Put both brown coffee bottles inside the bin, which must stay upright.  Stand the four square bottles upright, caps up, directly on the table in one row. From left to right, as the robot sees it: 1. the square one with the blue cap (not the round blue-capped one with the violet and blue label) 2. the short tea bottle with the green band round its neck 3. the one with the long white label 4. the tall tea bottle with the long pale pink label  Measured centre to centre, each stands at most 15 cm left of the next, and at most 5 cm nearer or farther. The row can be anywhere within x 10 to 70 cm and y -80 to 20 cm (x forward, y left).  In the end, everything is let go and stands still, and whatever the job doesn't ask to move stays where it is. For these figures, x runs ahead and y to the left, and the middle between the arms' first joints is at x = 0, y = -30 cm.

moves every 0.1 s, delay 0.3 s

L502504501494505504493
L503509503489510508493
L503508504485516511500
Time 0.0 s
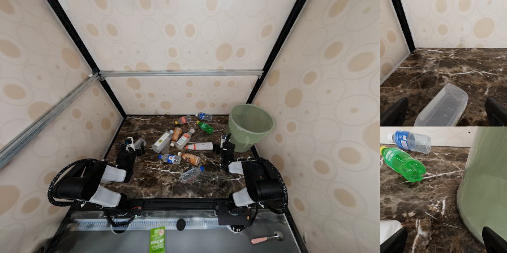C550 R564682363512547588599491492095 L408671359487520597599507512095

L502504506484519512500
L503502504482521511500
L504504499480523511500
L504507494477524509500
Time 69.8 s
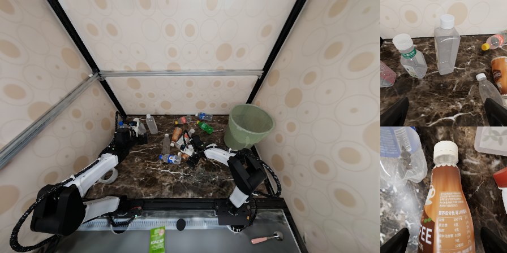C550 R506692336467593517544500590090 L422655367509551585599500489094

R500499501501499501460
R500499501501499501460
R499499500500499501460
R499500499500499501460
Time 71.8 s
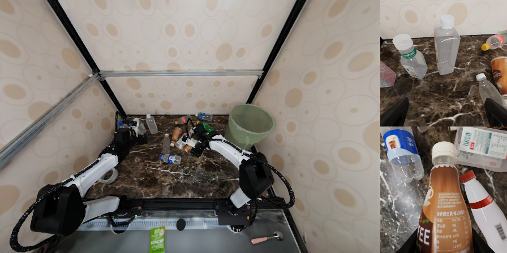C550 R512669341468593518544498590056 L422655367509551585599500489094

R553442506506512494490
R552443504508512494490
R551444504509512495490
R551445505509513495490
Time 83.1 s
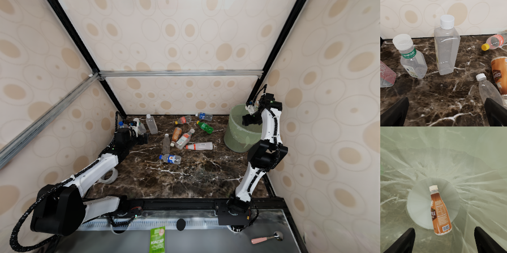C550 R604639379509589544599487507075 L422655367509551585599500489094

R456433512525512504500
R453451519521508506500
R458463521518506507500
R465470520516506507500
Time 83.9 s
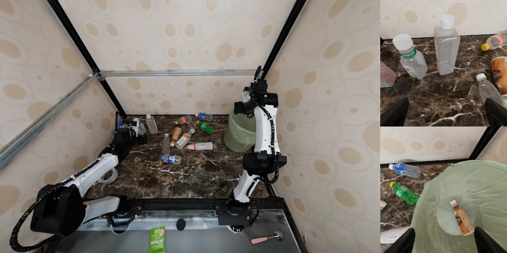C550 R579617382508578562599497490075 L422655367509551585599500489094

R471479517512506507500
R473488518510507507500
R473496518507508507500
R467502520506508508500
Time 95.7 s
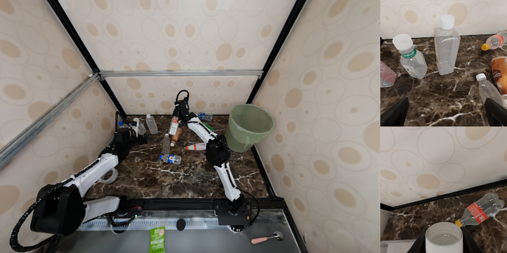C550 R481645414475546585589546502039 L422655367509551585599500489094

R472430504535494503490
R472440503535496501490
R473449502535497499490
R476458500534499497490
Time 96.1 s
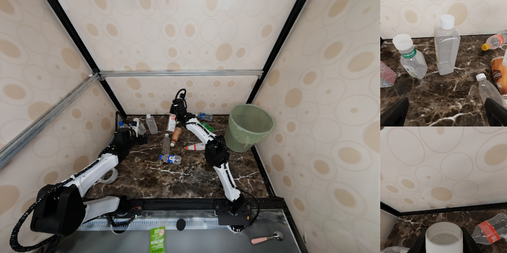C550 R475634416471529591589542515039 L422655367509551585599500489094

R478461498534500496490
R479463494535501496490
R480465490535502496490
R475472482534501496490
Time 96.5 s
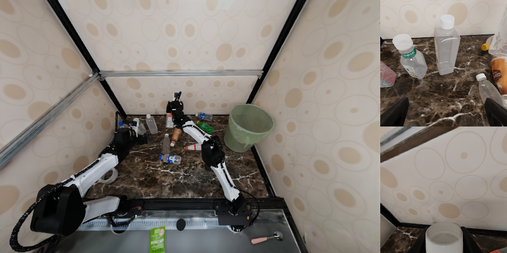C550 R468630419470506595592528528039 L422655367509551585599500489094

R471479475532501496490
R469486470529499497490
R471491468526498499490
R477490470522498501490
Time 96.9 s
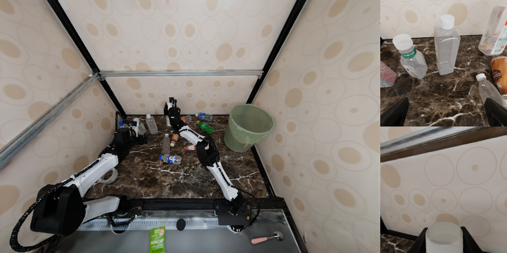C550 R463633419471489595595512531039 L422655367509551585599500489094

R486489477518498504490
R494486483515497506490
R498485486512497508490
R499486488510497508490
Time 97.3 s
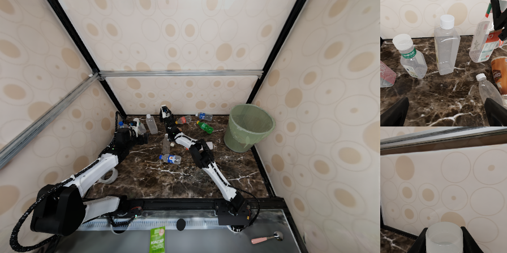C550 R453642413468477592594497533039 L422655367509551585599500489094

R498486489509497507490
R497486489509497507490
R497486489508496506490
R496486489508496506490
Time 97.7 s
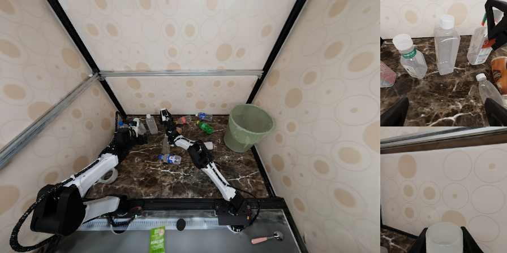C550 R453645412468473591595497532039 L422655367509551585599500489094

R496484489508496506490
R496479491507496507490
R497476493506496507490
R497473493506496507490
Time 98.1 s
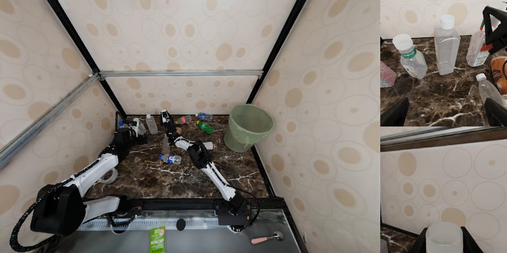C550 R453649412468473591595497532039 L422655367509551585599500489094

R497473492506496507490
R496473492506496507490
R496473492506496507490
R497473492506496507490
R497473492506496507490
R497473493506496506490
R497475493506497506490
R498477494505497504490
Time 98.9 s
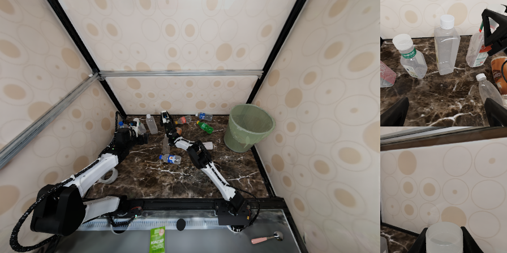C550 R453649412468472591595497532039 L422655367509551585599500489094

R498481495504498503490
R498487497
R499490498
R499491498
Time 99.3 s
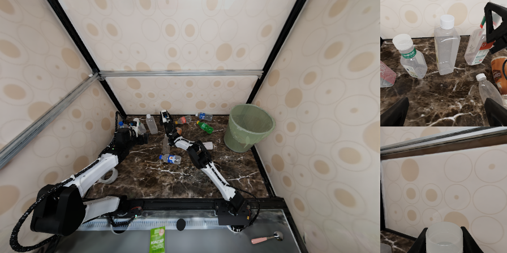C550 R453646411467468589594500535039 L422655367509551585599500489094

R500493499
R500494499
R501494500
R501494500
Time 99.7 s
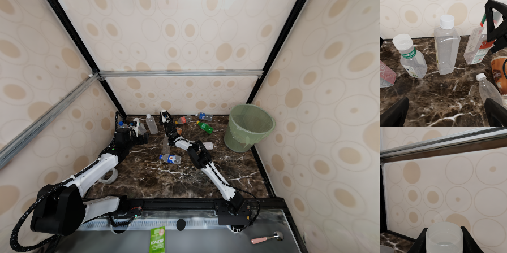C550 R452645411466467588593500536039 L422655367509551585599500489094

R501494500
R501495500
hold
hold
R500504501
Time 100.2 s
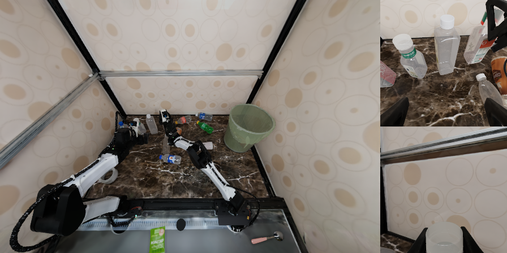C550 R452643410467466588593500536039 L422655367509551585599500489094

R500505501
R500505501
R500505501
R500505501
R500505501
R500504501
R500511501
R500515500500500500490
R501519500
R501522500
R501525500
R500529500500500500490
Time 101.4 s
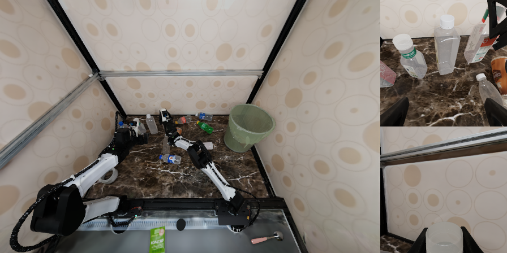C550 R452642410467465588593500536039 L422655367509551585599500489094

R500533501
R499538502
R498539503497500498490
R498537503497500497490
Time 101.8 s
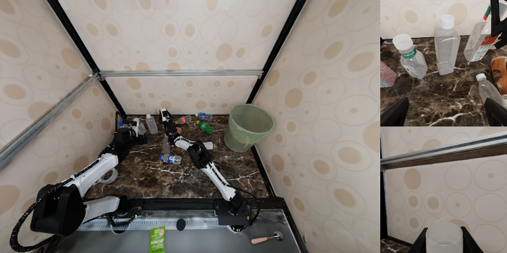C550 R453640410468462587593502536039 L422655367509551585599500489094

R498533502497501498490
R498529502497500498528
R498528503497500498528
R498529503497501497525
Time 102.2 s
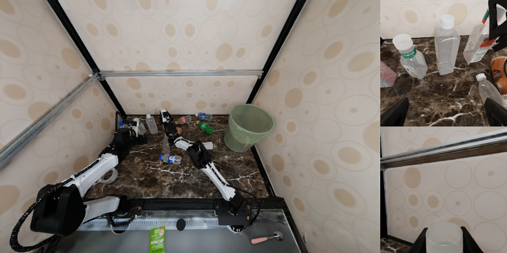C550 R453643410467463587593501536039 L422655367509551585599500489094

R498528503497501497500
R498529503497500497500
R498529503497500498500
R498529503497500498500
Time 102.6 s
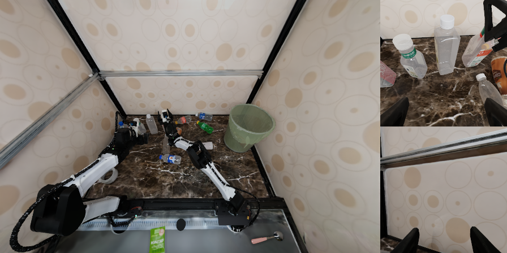C550 R453643410467463587593501536065 L422655367509551585599500489094

R498527502497500498500
R499522502498500498500
R500510501
hold
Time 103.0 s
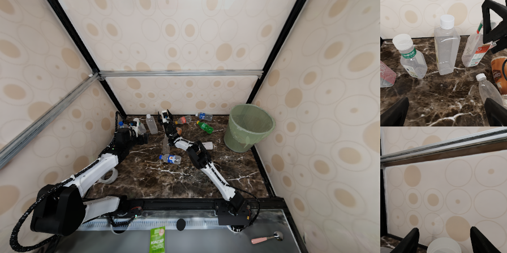C550 R453646410467464587593501536065 L422655367509551585599500489094

R501497500
R501497500
R501497500
R501498500
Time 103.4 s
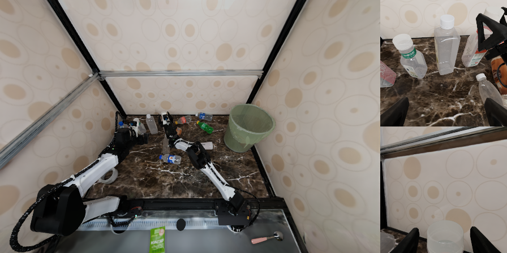C550 R452651410466466588593500536065 L422655367509551585599500489094

hold
hold
hold
hold
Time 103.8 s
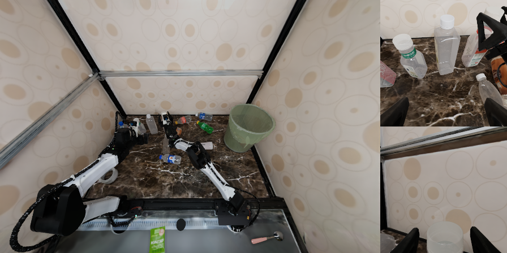C550 R452650410467466588593500536065 L422655367509551585599500489094

R506492488501501502500
R512484476502502504500
R515478470503503505500
R513467466500502505500
R512463463496500505500
R510475472488500504500
R508488483483501503500
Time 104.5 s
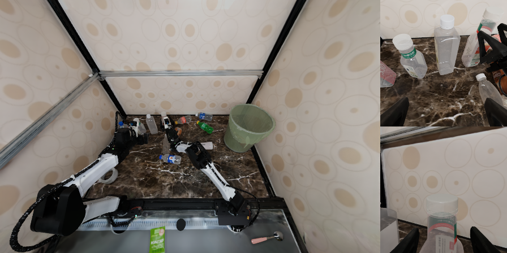C550 R455658404467471590594499534065 L422655367509551585599500489094

R506501493478502502515
R506515497473503500515
R506513496472503501508
R506505494473504502500
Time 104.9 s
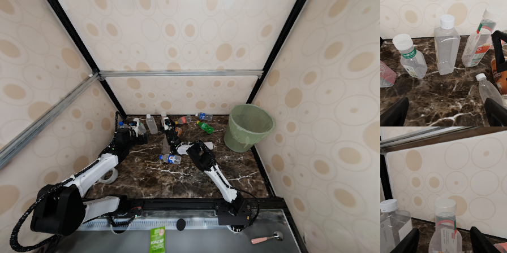C550 R457653397466482592594505535072 L422655367509551585599500489094

R508501491473505503500
R510500488474506504500
R513503486474508504500
R515504485474509503500
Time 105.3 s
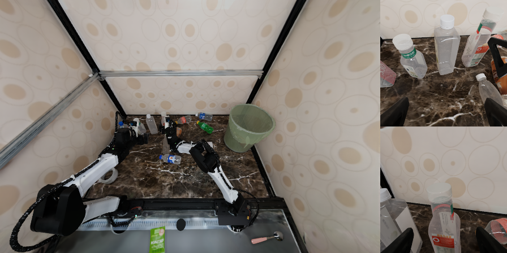C550 R459658396469506595595513530079 L422655367509551585599500489094

R517505482474510503500
R519504480475511502500
R522507477475512502500
R523510475475513501500
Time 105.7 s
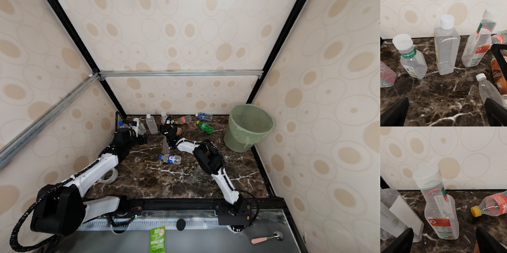C550 R461662394474527593596521521079 L422655367509551585599500489094

R523514474475514500500
R523516474476514498500
R519510479483511498500
R520511477484511497500
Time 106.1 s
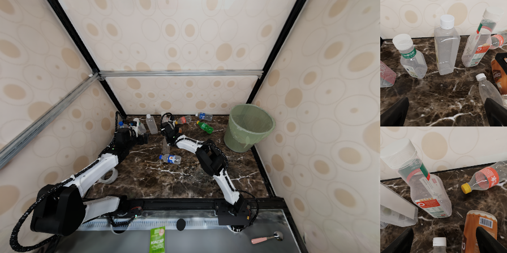C550 R465668389482549585596526505079 L422655367509551585599500489094

R520513477484511497500
R518508479486510497500
R516505481488509497500
R516507481489508496500
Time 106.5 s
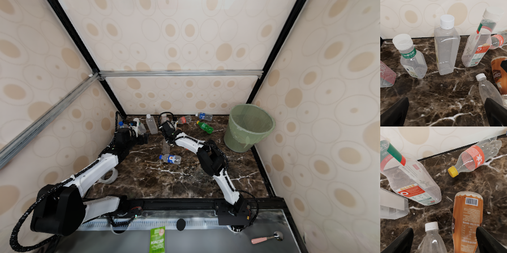C550 R470672384491564576596526489079 L422655367509551585599500489094

R516509482490507495500
R515508483491506495500
R514507484491506495500
R512506486492505496500
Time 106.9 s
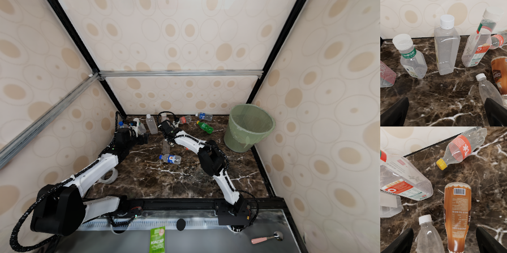C550 R473671381496570572595525481079 L422655367509551585599500489094

R509503490495503497500
R507505493497501497500
R506505494497501496500
R506505494498501496500
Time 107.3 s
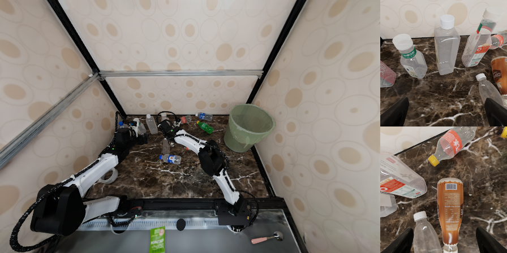C550 R475671379500573568594524475079 L422655367509551585599500489094

R506505494498501496500
R506505494498501496500
R506505494498501496500
R506505494498501496500
R506505494498501496500
R505504495498501497500
R504503497
R504501499
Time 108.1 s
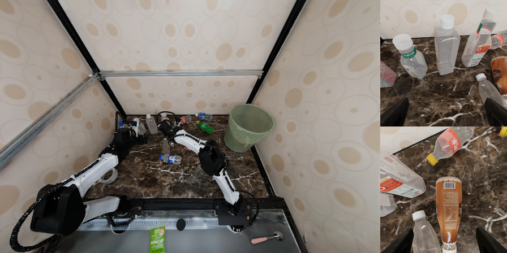C550 R475672378500574567594523474079 L422655367509551585599500489094

R503500500
hold
hold
hold
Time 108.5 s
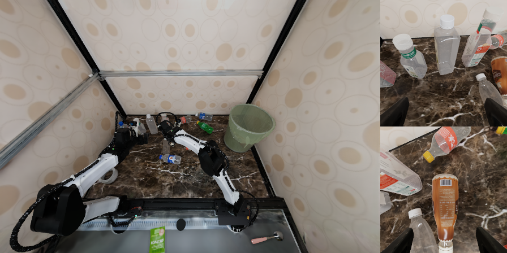C550 R476672377502575566594520473079 L422655367509551585599500489094

hold
R496512509501498501500
R491523517501496502500
R490528520501496503500
R490534522501496502500
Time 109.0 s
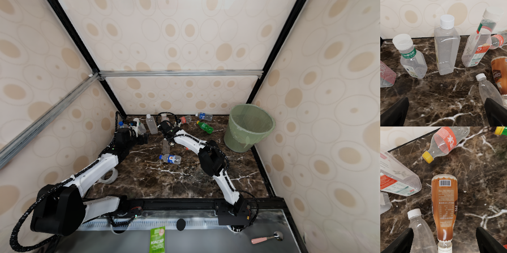C550 R476672377503575566594520473079 L422655367509551585599500489094

R493531523501497502500
R495521520501498503500
R495518518501498503500
R494513516501498503500
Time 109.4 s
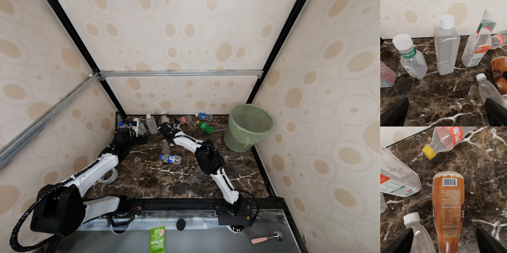C550 R474682381502574567595520475079 L422655367509551585599500489094

R493511516501498504500
R493508514501498504500
R495507512501498503500
R495505511501498503500
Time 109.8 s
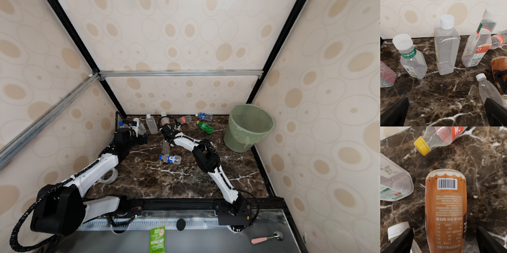C550 R474688384503574567595519475079 L422655367509551585599500489094

R495506510501499503500
R496507510
R497506509
R498502507500499502500
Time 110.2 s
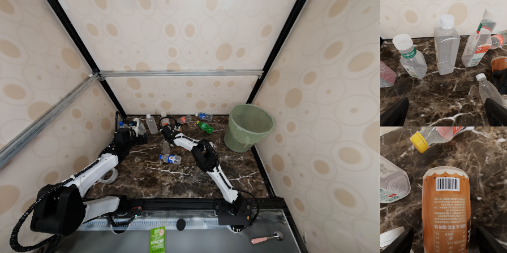C550 R474691385503574567595520475079 L422655367509551585599500489094

R499500505
R499500505
R499500505
R499500505
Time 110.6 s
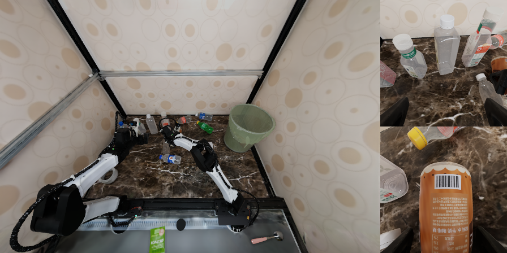C550 R474693385503574567595520474079 L422655367509551585599500489094

R499500505
R499500505
R499501505
R498500504
R498500502
R497501501
R498501500
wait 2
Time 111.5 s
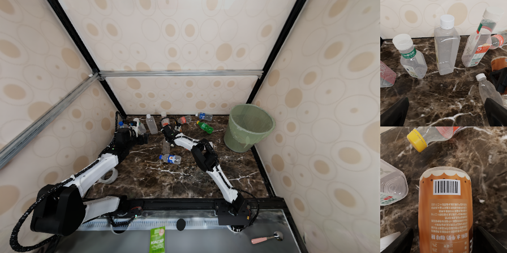C550 R474693386501575567595521475079 L422655367509551585599500489094

hold
hold
R499499500500500499460
R500499500500500500460
R500499500499500499460
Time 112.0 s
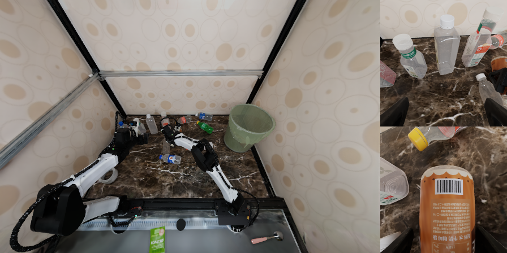C550 R474693386501575567595521475079 L422655367509551585599500489094

R501500499499501499460
R501500499499501499460
R501501498499500499460
R509492496498499498490
